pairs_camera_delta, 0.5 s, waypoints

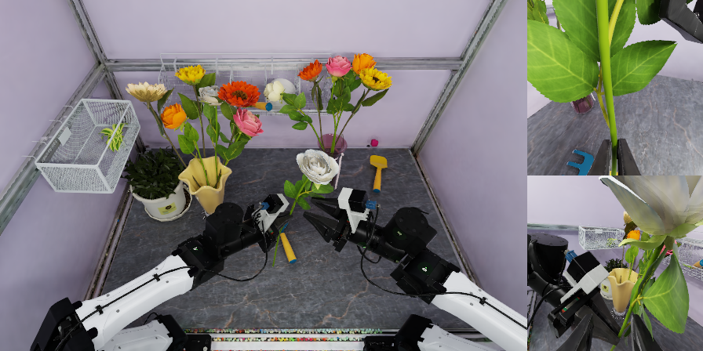R 104 71 632, -88 -41 26, 48 -71 51, 37. L 57 101 724, 82 -27 51, 52 73 -45, 4. Camera 889, 0 -64 -77

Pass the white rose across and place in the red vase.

R: position x=+2 y=+4 z=-1 rotation rx=+0.9 ry=-0.3 rz=+0.8 grip=-1 | L: position x=+1 y=-25 z=-40 rotation rx=+6.7 ry=+7.0 rz=-2.3 grip=-4
